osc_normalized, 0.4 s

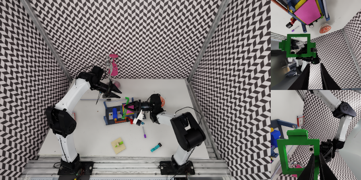R 298 -1 216, -1 100 1, -27 -1 96, 12. L 364 46 257, -9 -84 -54, 93 -25 25, 25. Camera -107 -60 880, 63 0 -77, 0 -100 -1

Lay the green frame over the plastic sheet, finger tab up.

[0.000, 0.000, 0.000, 0.000, 0.000, 0.000, 1.00, -0.023, -0.095, -0.060, 0.009, -0.015, 0.013, 0.45]
